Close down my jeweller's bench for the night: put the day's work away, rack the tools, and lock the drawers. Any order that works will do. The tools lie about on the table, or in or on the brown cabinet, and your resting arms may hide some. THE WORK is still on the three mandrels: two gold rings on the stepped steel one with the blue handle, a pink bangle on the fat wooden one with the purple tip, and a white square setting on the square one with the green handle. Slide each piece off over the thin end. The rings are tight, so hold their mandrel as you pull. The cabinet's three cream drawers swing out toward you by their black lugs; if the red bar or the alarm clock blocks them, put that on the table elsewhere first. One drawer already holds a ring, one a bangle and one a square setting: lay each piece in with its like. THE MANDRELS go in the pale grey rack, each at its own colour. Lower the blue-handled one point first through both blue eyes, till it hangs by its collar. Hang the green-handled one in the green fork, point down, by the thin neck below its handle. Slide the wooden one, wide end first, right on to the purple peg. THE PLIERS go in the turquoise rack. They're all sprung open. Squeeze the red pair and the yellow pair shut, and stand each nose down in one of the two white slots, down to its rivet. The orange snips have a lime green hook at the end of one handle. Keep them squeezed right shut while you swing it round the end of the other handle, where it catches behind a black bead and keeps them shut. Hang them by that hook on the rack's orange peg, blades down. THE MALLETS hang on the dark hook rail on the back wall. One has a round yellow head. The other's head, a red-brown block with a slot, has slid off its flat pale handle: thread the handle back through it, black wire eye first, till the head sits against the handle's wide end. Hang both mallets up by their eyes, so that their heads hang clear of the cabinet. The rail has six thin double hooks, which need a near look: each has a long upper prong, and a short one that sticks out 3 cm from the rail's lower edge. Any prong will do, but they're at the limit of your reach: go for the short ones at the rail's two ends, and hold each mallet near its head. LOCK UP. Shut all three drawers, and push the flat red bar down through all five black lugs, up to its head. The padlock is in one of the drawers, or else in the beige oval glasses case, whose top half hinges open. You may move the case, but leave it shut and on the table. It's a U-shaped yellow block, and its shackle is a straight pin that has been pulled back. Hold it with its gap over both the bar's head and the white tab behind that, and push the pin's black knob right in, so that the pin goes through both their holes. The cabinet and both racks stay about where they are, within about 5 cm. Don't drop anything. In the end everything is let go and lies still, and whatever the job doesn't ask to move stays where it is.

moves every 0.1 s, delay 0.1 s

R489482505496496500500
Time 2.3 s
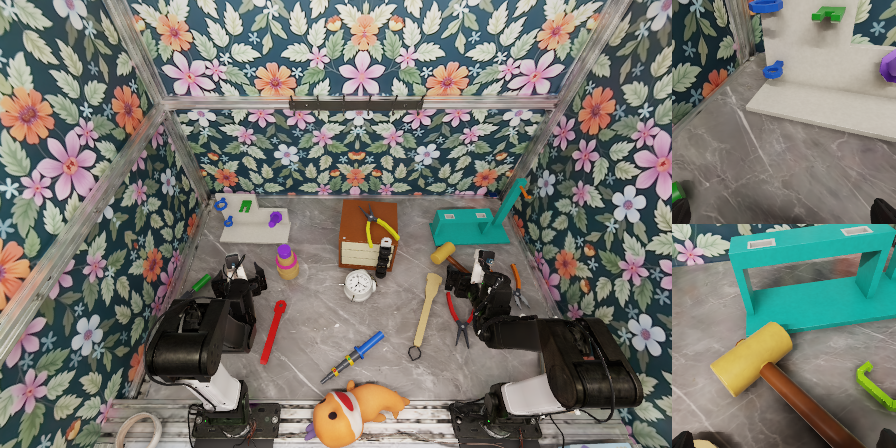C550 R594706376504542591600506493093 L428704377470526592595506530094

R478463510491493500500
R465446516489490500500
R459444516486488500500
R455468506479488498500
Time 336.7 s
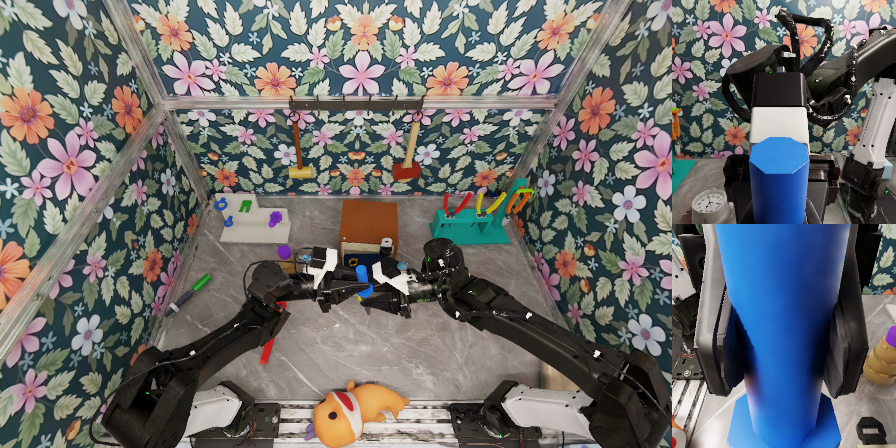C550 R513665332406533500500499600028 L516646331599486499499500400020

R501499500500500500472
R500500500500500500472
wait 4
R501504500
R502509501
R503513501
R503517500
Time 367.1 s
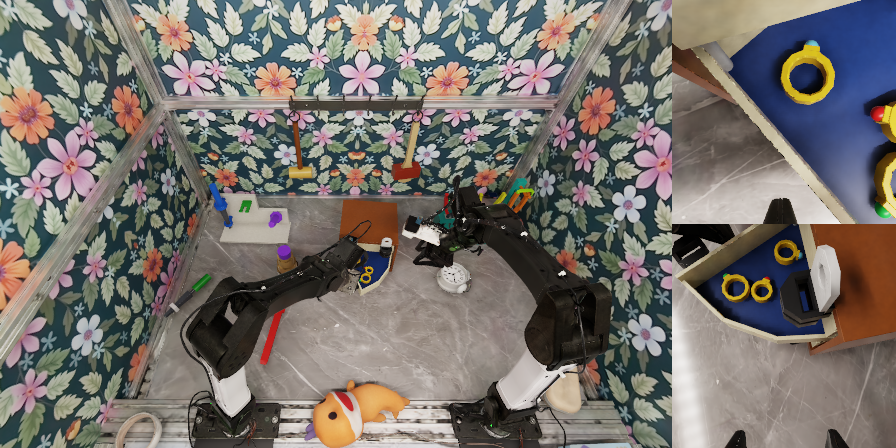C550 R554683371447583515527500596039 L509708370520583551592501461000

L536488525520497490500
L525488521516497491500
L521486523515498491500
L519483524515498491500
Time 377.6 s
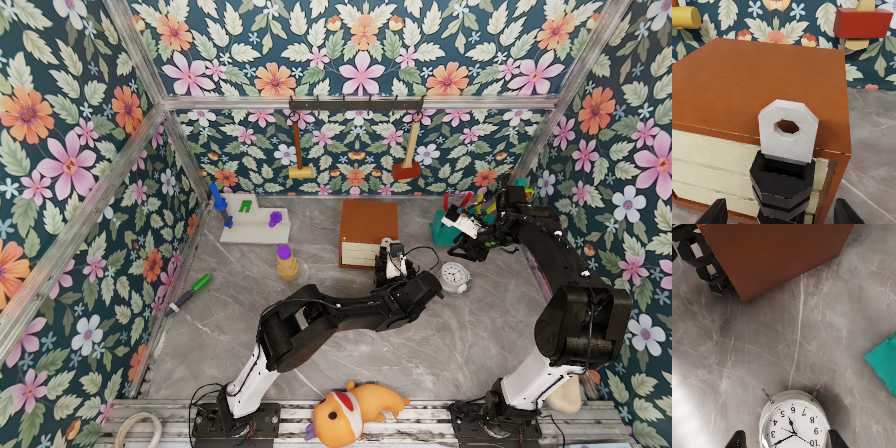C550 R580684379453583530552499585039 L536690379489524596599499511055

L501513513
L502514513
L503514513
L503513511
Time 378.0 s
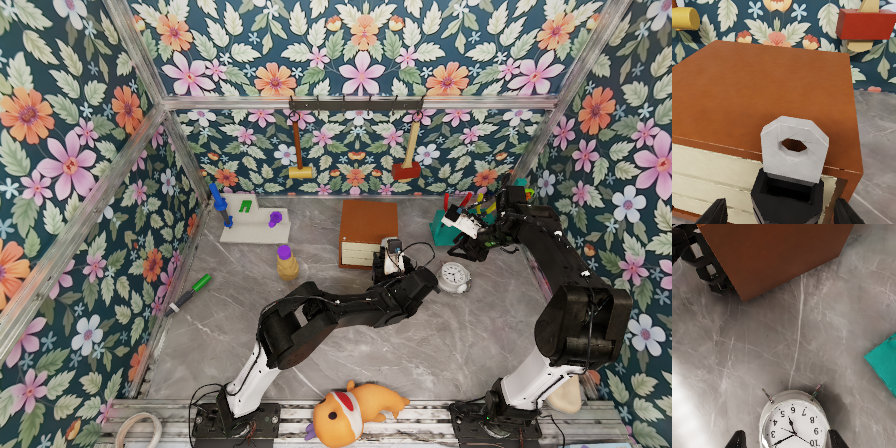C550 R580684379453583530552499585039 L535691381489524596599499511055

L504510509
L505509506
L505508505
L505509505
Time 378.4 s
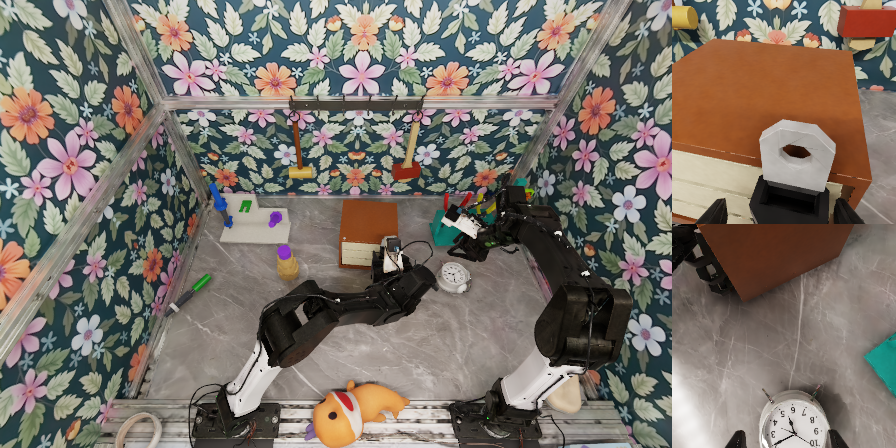C550 R580684379453583530552499585039 L535691382489525596599500511055

L505509505
L503508504
L501505502
hold
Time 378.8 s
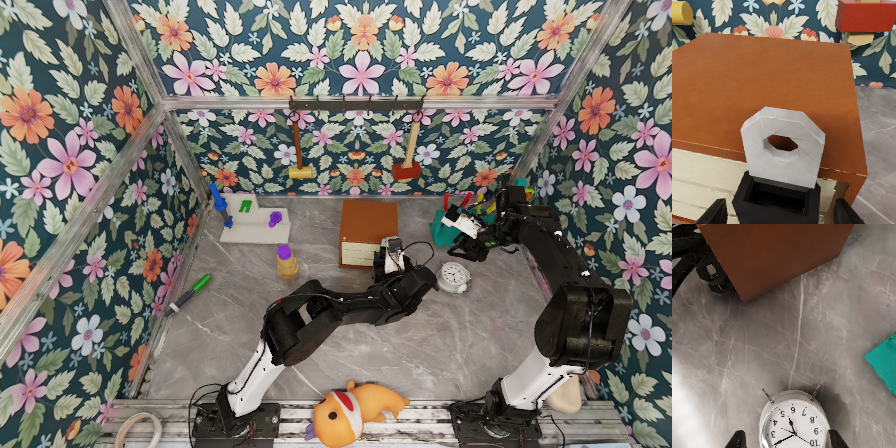C550 R580684379453583530552499585039 L536694383489525596599501511055

hold
hold
L500500500500499500495
L500500500500499500495
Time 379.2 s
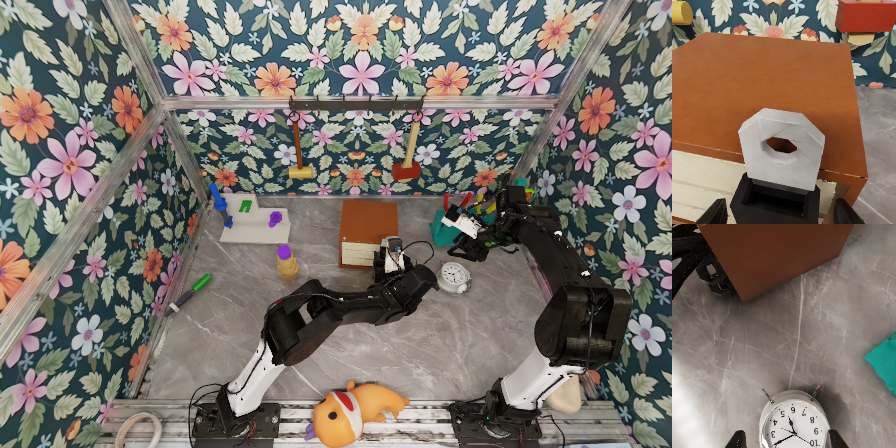C550 R580684379453583530552499585039 L536694383489525596599500511054

L499501500500499500493
L498502499500499500493
L498503499500499501493
L498503499500499501493
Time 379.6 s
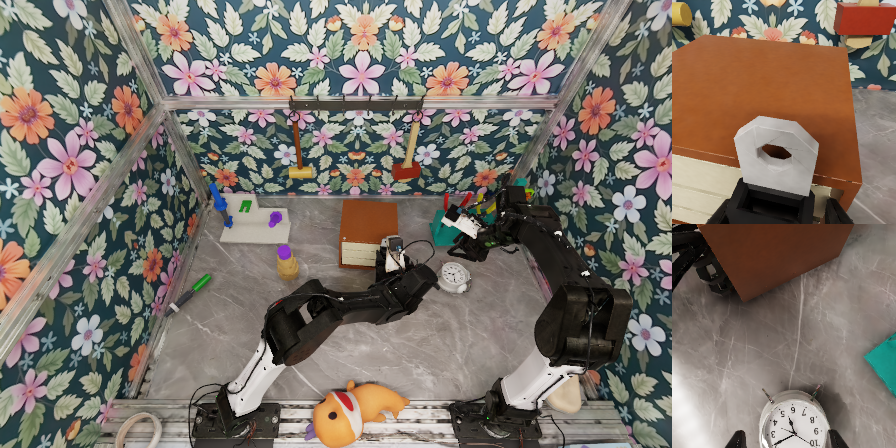C550 R580684379453583530552499585039 L536693384489525596599499511044

L498503499500499501493
L498502499500499501493
L499502499500500500493
L500502499500501500493
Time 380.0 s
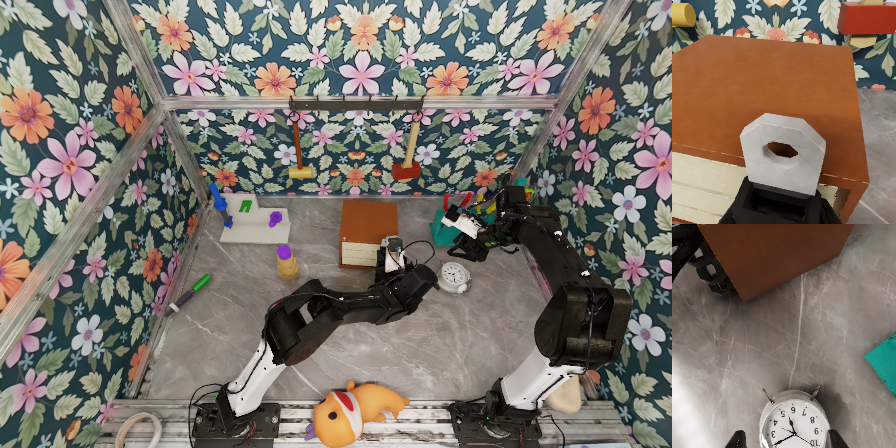C550 R580684379453583530552499585039 L536693384488524596599500513035

L501501499499501499493
L501501499499501499495
L501501499499501499495
L501501499499501499506
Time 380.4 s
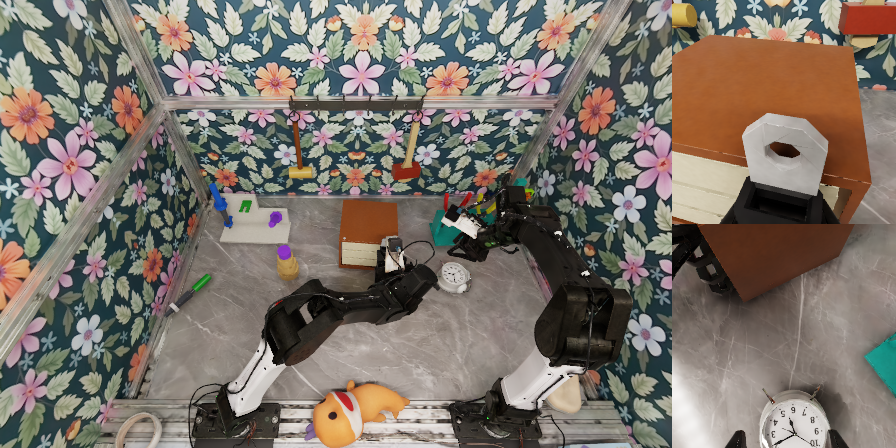C550 R580684379453583530552499585039 L536693384488524596599500513035

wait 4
L500501497500503500500
L500501494500505500500
L499501492500507500500
L499501492500508500500
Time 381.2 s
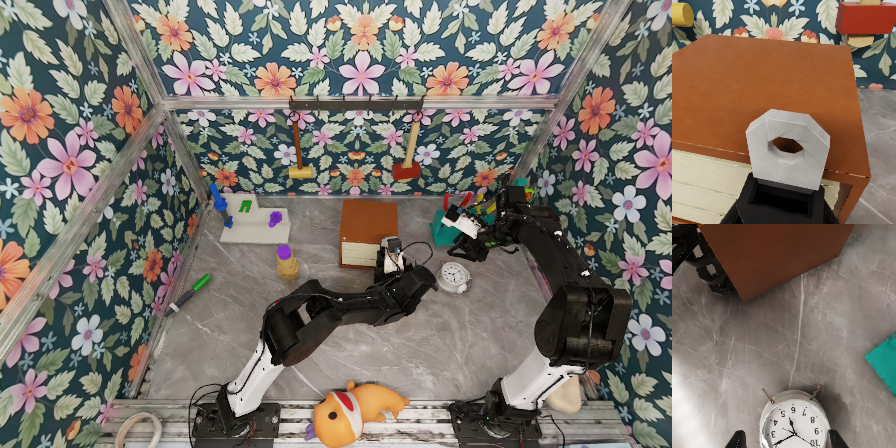C550 R580684379453583530552499585039 L535693383491525597600500509035

L499501493500508501500
L497501492500507501500
L494501487500511502500
L490501482500515503500
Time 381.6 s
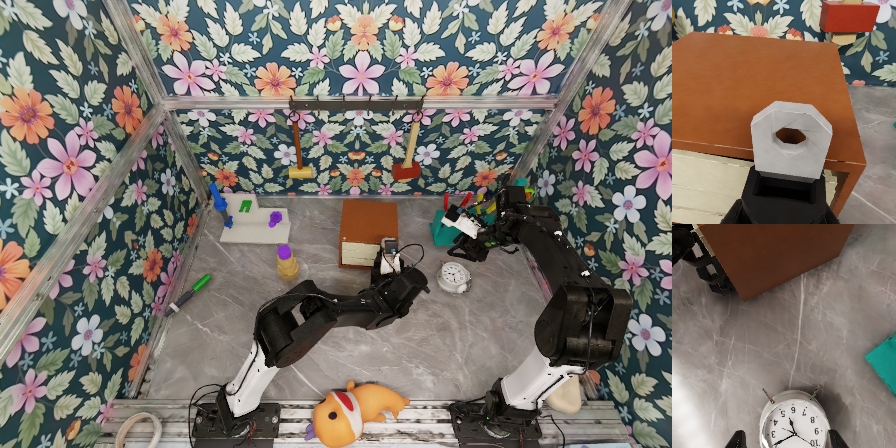C550 R580684379453583530552499585039 L535694381502525597600496499035

L487501477501519504500
L486500478502521504500
L484500478502522505500
L482500479502523505500
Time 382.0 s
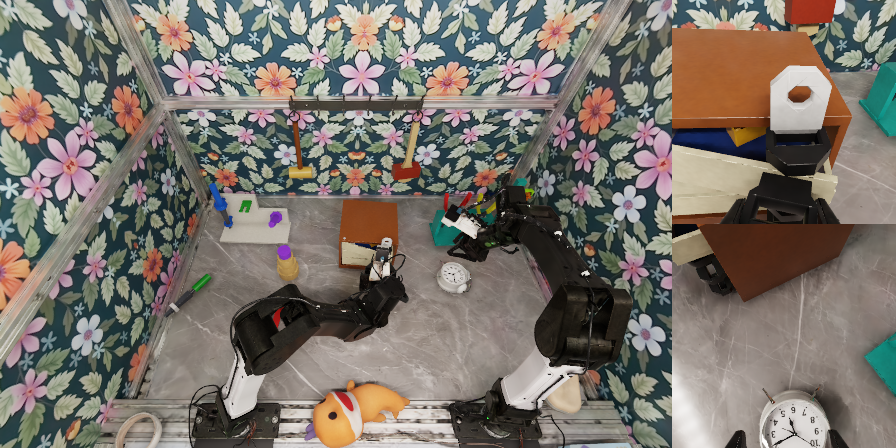C550 R580684379453583530552499585039 L532694374525525594597496475035

L481501480502524505500
L481501481502524505500
L480501482503524505500
L479501484503524505500
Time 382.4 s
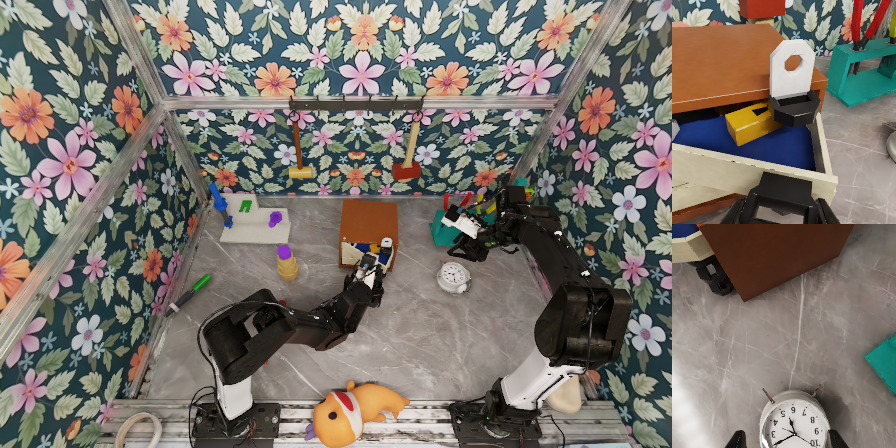C550 R580684379453583530552499585039 L526694367549524583586496450035

L477501485503525505500
L477501486503525505500
L476501488504526505500
L475501490504526504500
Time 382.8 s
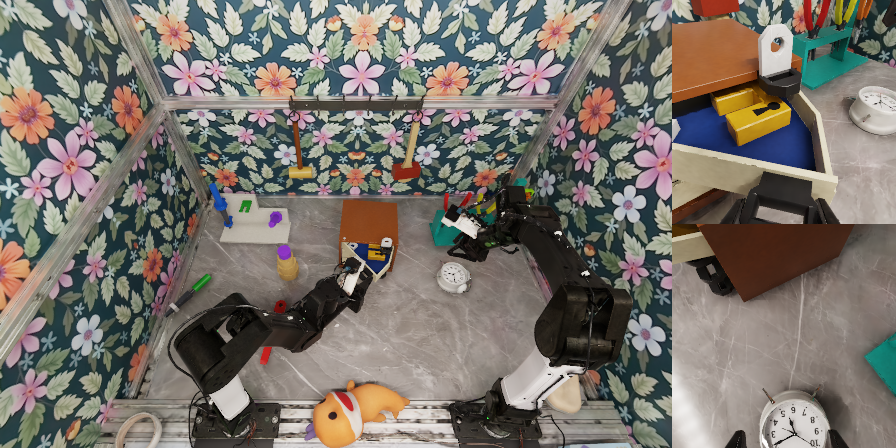C550 R580684379453583530552499585039 L519694362570524567570496429035

L474501491504526504500
L473501493504526504500
L475501495504525504500
L477501497504522504500
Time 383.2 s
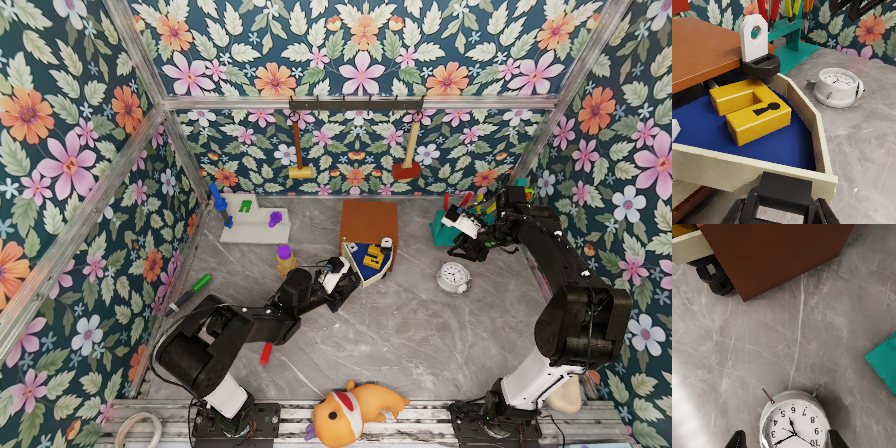C550 R580684379453583530552499585039 L511694359586524546548496412035

L481501498504518504500
L487501499504512503500
L490501500504510502500
L490501502504509502500
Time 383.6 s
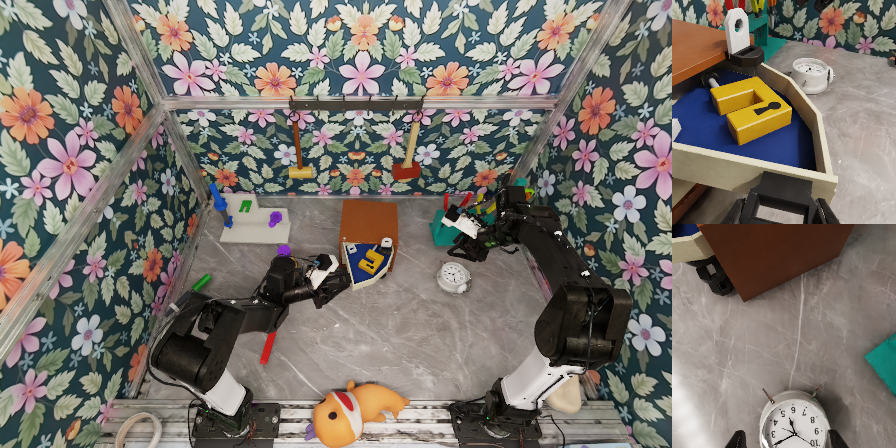C550 R580684379453583530552499585039 L506694359591524533535496406035

L489501502504510502500
L489501502504510502500
L489501502504510502500
L490501502504509502500
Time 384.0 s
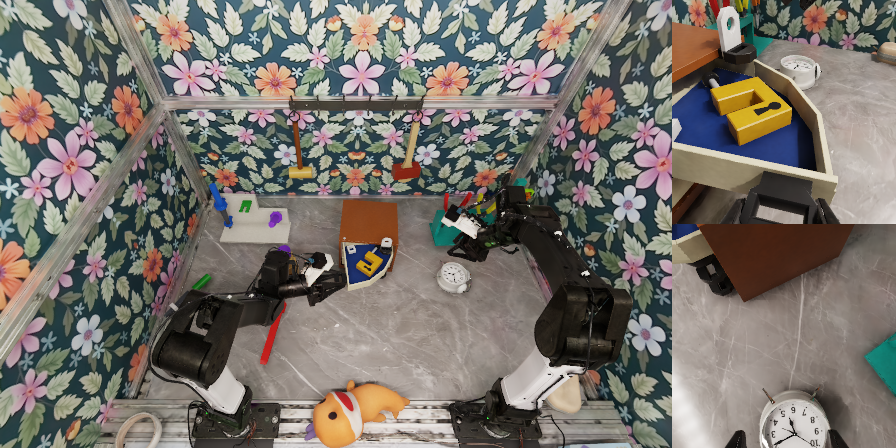C550 R580684379453583530552499585039 L503694359594524524526496403035

L493501502504506502500
L496501502504504502500
L497501502504502502500
L498501502504502501500
